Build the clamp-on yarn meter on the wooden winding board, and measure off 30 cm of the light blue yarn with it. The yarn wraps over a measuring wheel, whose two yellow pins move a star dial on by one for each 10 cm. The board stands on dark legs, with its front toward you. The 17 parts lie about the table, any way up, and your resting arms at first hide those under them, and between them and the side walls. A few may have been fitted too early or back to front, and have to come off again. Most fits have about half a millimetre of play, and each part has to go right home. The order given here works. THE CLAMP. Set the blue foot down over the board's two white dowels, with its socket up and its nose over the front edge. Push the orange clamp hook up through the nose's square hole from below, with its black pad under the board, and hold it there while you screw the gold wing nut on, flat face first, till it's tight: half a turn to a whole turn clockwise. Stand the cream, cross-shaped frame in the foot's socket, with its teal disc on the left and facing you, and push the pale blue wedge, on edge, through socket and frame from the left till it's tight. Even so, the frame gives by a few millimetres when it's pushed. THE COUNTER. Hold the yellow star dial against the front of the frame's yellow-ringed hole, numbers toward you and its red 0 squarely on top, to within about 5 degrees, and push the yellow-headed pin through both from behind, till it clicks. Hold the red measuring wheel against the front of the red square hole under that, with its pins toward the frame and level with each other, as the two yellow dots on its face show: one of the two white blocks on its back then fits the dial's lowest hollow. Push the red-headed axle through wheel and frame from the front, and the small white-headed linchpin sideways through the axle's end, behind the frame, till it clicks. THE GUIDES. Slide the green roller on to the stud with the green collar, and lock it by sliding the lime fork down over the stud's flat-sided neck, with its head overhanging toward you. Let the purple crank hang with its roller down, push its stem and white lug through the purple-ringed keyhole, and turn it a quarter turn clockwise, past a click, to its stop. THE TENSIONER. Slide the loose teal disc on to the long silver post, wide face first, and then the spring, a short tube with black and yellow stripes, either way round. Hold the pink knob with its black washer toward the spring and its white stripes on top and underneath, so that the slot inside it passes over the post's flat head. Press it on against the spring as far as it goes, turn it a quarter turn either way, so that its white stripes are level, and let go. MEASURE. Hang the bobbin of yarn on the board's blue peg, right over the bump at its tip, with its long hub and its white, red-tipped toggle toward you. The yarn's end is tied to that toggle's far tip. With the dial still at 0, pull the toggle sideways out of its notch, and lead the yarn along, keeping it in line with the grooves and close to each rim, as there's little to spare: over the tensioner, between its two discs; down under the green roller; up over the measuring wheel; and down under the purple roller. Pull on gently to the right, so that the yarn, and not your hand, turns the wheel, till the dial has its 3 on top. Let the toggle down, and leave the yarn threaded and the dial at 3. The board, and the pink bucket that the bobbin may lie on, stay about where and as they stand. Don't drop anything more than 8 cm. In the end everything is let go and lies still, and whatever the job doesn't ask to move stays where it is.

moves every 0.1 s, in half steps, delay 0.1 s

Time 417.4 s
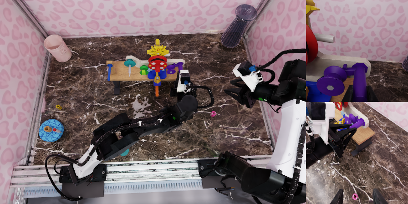C569 R566650323439564546561500579041 L525670351496502600600496504018

L505496496498502522490
L505496496497502520490
L504496498499502518490
L504496498499502513490
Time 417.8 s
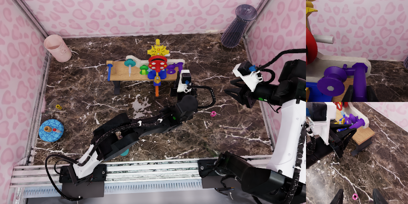C569 R566650323439564546561500579041 L525670351496502600600501504018

L504496498498502511490
L504496498499502506490
L504496498
L504496498
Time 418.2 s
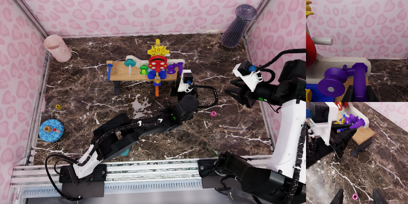C569 R566650323439564546561500579041 L526670351495503600600505504018

L504496498
L504496498
L504496498501502498518
L504496498501502498518
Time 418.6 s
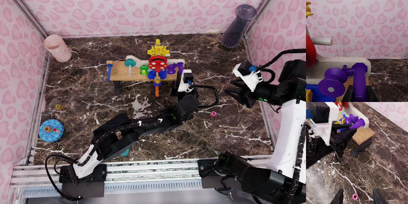C569 R566650323439564546561500579041 L526670351495503600599509504021

L502498497501502491513
L496506495500500484500
L493508496500498481500
L493508496500498484500
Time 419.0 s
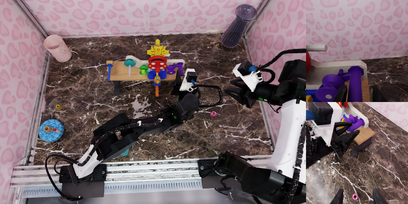C569 R566650323439564546561500579041 L527669351497502600599513502034

L493510493501496475500
L494512491501496468500
L495508466501496472500
L498504442501496479500
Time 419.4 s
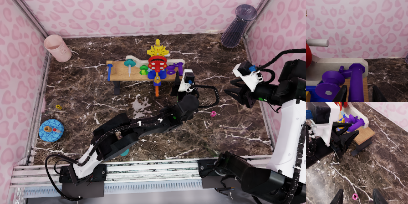C569 R566650323439564546561500579041 L526670351497503600600504503034

L494500417501496487500
L493494407501496491500
L484492411500494493500
L452494436493492503511
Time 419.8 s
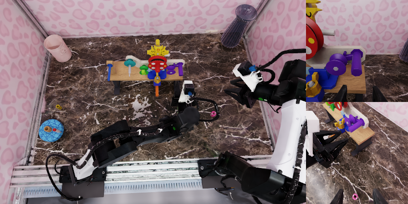C569 R566650323439564546561500579041 L527670336499504600600504501034

L426500457490488513511
L418506473487488518506
L413512482484488526500
L410524483481490531500
